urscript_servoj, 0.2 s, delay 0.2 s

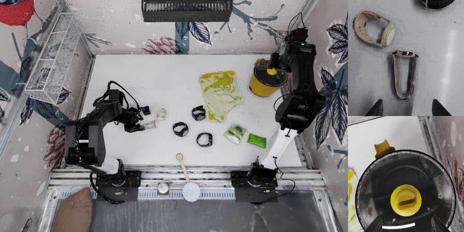R joints -15 119 118 -59 1 0, 497 -441 188, 47 -14 -87, -27 -96 1, 55. L joints 1 87 45 -41 34 76, 254 215 49, 10 -55 -83, -98 -21 3, 54. Camera -154 45 931, 46 1 -89, 1 -100 -1
servoj([-0.2644, 2.0788, 2.0575, -1.0341, 0.0152, -0.0031]) # right
rq_move(103) # right
servoj([0.0225, 1.5161, 0.7825, -0.7157, 0.5990, 1.3344]) # left
rq_move(106) # left

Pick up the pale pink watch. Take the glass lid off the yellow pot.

servoj([-0.2635, 2.1488, 2.0396, -0.9541, 0.0107, -0.0070]) # right
rq_move(120) # right
servoj([-0.0479, 1.6192, 0.7032, -0.4732, 0.6081, 1.2578]) # left
rq_move(108) # left
